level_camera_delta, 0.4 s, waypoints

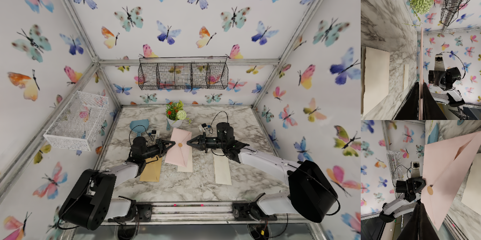R 47 590 330, -95 27 15, 26 96 -4, 0. L -44 631 347, 88 16 44, 18 -98 0, 5. Camera 796, 0 77 63, 100 0 0

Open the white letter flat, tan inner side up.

R645564463499500498500 L378556471502489524495
